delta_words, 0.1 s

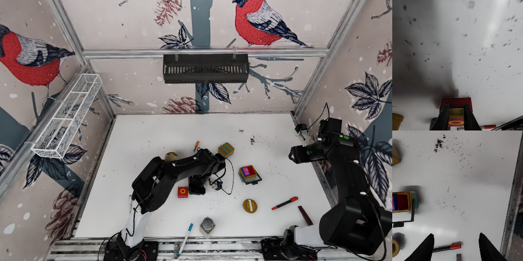R 420 693 435, -8 91 40, 98 0 18, 53. L -26 852 352, -32 95 -5, 3 -5 -100, 18. Camera 883, -1 77 64, 100 1 0

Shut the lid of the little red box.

R right 0 tipaway 0 close 1 L left 5 down 6 away 11 tipaway 3 tipleft 3 close 4
